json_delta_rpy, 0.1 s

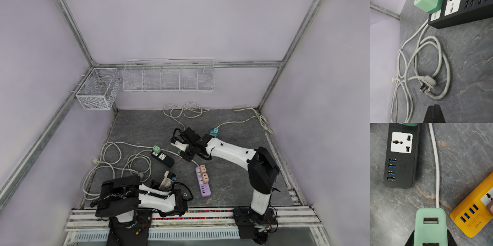R 299 40 109, 26 37 -89, 87 -49 6, 26. L 151 203 85, 77 45 -45, -14 -57 -81, 0. Camera -109 41 884, 63 -1 -77, -2 -100 0

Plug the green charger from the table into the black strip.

{"right": {"position": {"x": 0.3, "y": 7.3, "z": -1.4}, "rotation": {"roll": 1.3, "pitch": -0.4, "yaw": 0.0}, "grip": 0.00}}
